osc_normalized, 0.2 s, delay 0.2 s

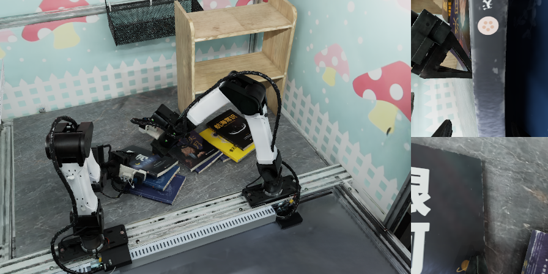R 314 25 34, 44 39 -81, 66 -75 0, 0. L 261 118 55, 48 -79 -38, -25 29 -93, 50. Camera -726 236 1018, 70 -28 -66, -36 -93 1

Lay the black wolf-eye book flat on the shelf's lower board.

[0.000, 0.000, 0.000, -0.003, 0.003, 0.000, 1.00, 0.001, 0.003, 0.000, 0.002, 0.002, -0.004, -0.09]
